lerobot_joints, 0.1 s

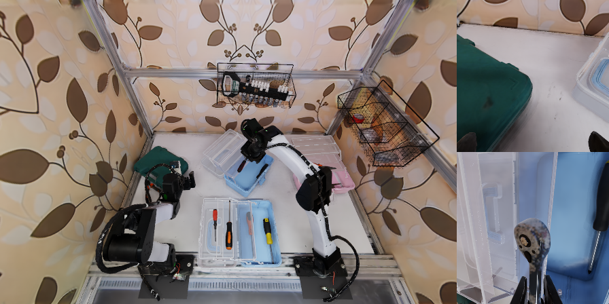R joints 33 128 127 -69 -1 69, 430 -26 160, 29 21 -93, -54 -76 -35, 10. L joints -3 81 21 36 -2 -7, 374 292 95, 91 -1 -41, 3 -100 9, 93. Camera -130 60 882, 64 1 -77, 1 -100 0
{"right_j1.pos": 32.7, "right_j2.pos": 127.6, "right_j3.pos": 127.3, "right_j4.pos": -68.5, "right_j5.pos": -1.3, "right_j6.pos": 69.3, "right_grip.pos": 11, "left_j1.pos": -3.1, "left_j2.pos": 81.3, "left_j3.pos": 20.8, "left_j4.pos": 36.0, "left_j5.pos": -2.2, "left_j6.pos": -6.9, "left_grip.pos": 100}

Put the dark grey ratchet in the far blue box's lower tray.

{"right_j1.pos": 32.0, "right_j2.pos": 129.4, "right_j3.pos": 132.5, "right_j4.pos": -68.5, "right_j5.pos": -3.1, "right_j6.pos": 70.5, "right_grip.pos": 0, "left_j1.pos": -3.1, "left_j2.pos": 81.3, "left_j3.pos": 20.8, "left_j4.pos": 36.0, "left_j5.pos": -2.2, "left_j6.pos": -6.9, "left_grip.pos": 100}
